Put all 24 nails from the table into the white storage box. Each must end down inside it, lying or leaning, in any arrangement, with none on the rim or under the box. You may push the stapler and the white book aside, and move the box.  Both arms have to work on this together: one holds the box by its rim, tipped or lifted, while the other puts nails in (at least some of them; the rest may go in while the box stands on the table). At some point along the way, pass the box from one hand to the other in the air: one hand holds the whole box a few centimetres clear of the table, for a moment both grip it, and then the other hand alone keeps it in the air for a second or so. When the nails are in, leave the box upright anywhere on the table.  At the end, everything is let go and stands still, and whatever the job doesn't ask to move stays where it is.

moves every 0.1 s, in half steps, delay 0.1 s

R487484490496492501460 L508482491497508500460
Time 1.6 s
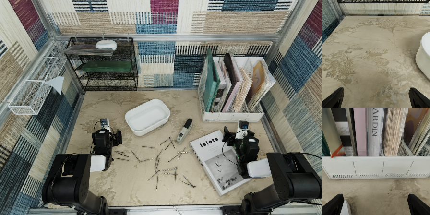C552 R597697374509525596600494492092 L433706374483547587599509515092

R473470478488484501460 L518462484493518498460
R443436456474460500460 L538420465482546496466
R416418439460438498467 L554386452473572495487
R399432427441420493476 L569382436463592498493
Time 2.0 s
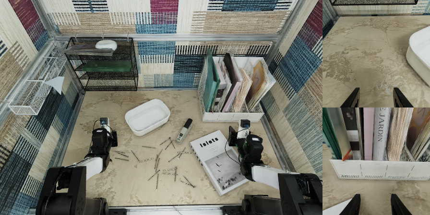C552 R593687371500526597600494501037 L435698372493549587600508504044

R391468413423410487491 L587406416451606503500
R384510395411406478500 L609450389438614508500
R379516379411400474500 L618468369432616510500
R375508364420400466500 L615474361440606511500
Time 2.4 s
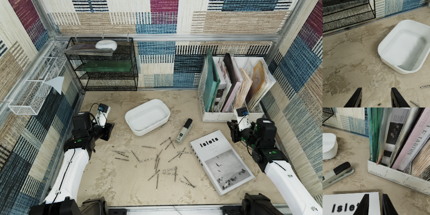C552 R579672365469547583592491539020 L443676366526561575591510460041

R373504358429400464500 L606474360449594512500
R385506357440412463500 L584480378461570508500
R402502366450424463500 L561476403471550505500
R436494393464448470500 L533492436482528499500
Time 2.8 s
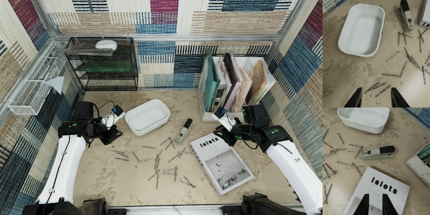C552 R558668349449574544560495580020 L457669351546577545566504425041

R465486423476468476500 L519504460489516499500
R494498454485486484500 L513506474492510496500
R503510472491494489500 L511504481495508497500
R506514482494498492500 L510500484496506495500
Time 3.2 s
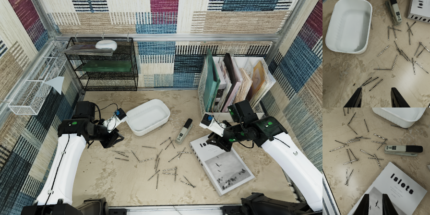C552 R550667339450583526544499590020 L459669347548579538561501421041

R503510488496498495500 L512500486496506495500
R503508488495498497500 L510500487496506495500
R503506488 L510500487496506495500
R501506489 L509500488498506497500
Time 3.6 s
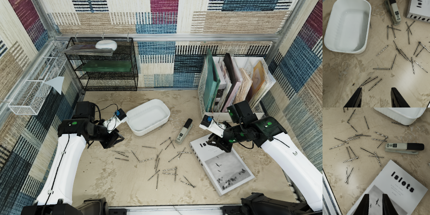C552 R551667338451584525544499590020 L459669346548580537560500420041

R501504489 L507500492
R501504492 L506498495
R501502494 L503498498
hold
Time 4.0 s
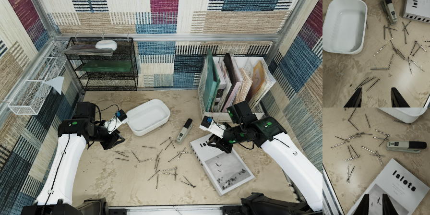C552 R551668337452584524544500590020 L460669345550579535558499419041

hold
hold
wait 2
R489498483 L497500525500490500500
R480498465 L496500549497482502500
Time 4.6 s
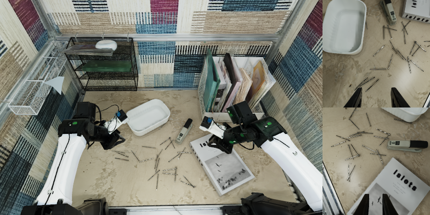C552 R551668337452585523544500590020 L460669345550579534558498419041

R462500423500506500500 L492500587488450504500
R450498391500514497500 L486498621482418509500
R442504375499524496500 L477508630480390510500
R443514379498536494500 L469520626477374510500
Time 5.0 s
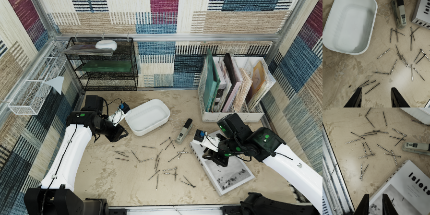C552 R542668321452586519535499594020 L462671354543583535572492431041

R453556402495550494500 L463540611477366506500
R459588422497556492500 L460550605477362503500
R460610440499560496500 L461560599479360499500
R451612444501558502500 L464562597482360496500
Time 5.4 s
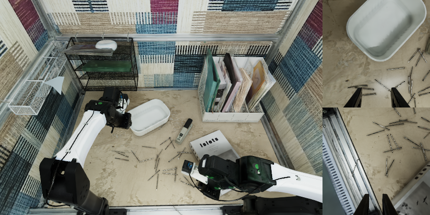C552 R535679297462591518539499592020 L461680368519591536598487482041

R441610445502554509500 L468572592488374494500
R437606443501550512500 L470580585492388493500
R441594457501542517500 L473568559500422497500
R447588471500534520500 L478550543506450501500
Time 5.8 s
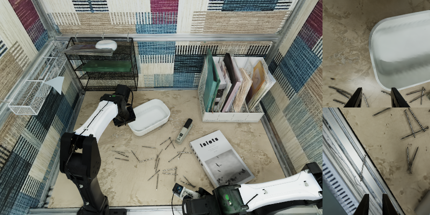C552 R530700284473593523551494586020 L460693379504596529592485537041

R459560494502528522500 L481520530509470505500
R467540503503520520500 L482510522508482507500
R471514508503516520500 L481508518505486509500
R479502509502512516500 L480510513503490510500
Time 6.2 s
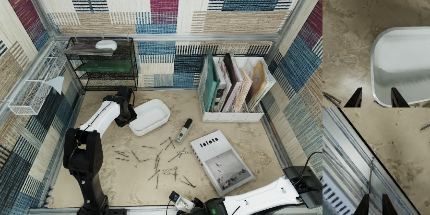C552 R526711281472593525559496581020 L460697383502595531586482549041

R485498510504510512500 L480510510503490510500
R490498510503508508500 L480510510503492510500
R494500512505508506500 L483510508502492509500
R496500511505508503500 L488510504499496506500
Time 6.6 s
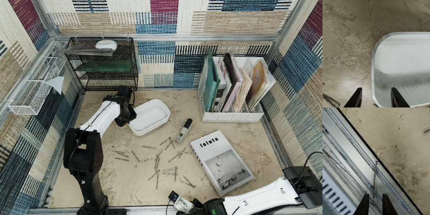C552 R524712280469592525560499580020 L459696384500595532585483550041

R497500510505506503500 L493508501
R499500508 L497502500
R498500504
hold
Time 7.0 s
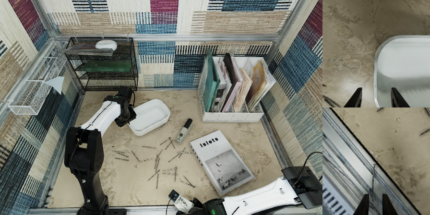C552 R524712282468591528563498578020 L457698384497595532584485552041

hold
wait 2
R499502496499502498500
R495506491499504498500
R494508489500506500500
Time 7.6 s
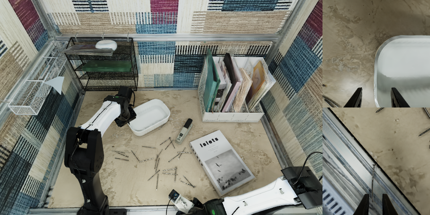C552 R524712282468590528563498577020 L457698384497595532584485552041

R491508492
R489506496
R490508497
R494512499
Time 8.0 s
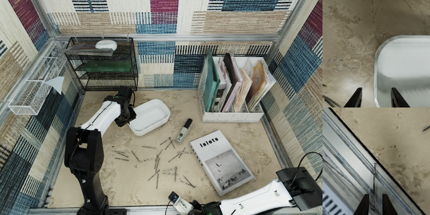C552 R524714281469591529565497576020 L457698384497595532584485552041

R497518500
R500520500
R497518500
R497518500
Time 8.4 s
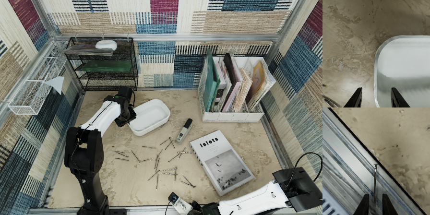C552 R524717281469591529565498576020 L457698384497595532584485552041

R496516501
R497518500
R497518500
R497518500
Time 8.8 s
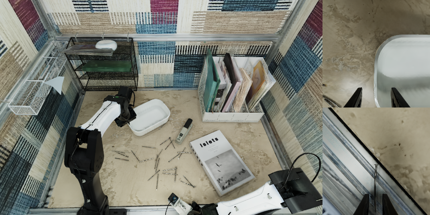C552 R524720281469590529565498576020 L458698384497595532584485552041

R497518500
R497518500
R500522500
R500500500500500500500
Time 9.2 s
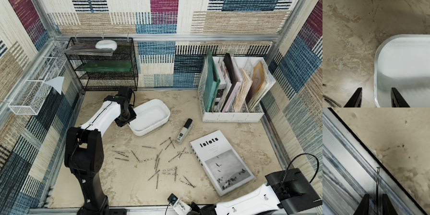C552 R522721281467590530565499576020 L458698384497595532584485552041

R500500500500500500500
R504502499
R504502499
R513508500498500494500 L504520502
R520516500497498490500 L507540502
R520518500497498490480 L508566504
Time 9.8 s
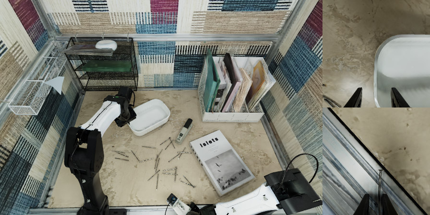C552 R521721281465589530565500576020 L458698384497595532584485552041

R518518501497498490480 L511586504500502500500
R520520500497498490493 L512584509
R520520500499498488500 L511570511
R520488500499498488500 L510540515
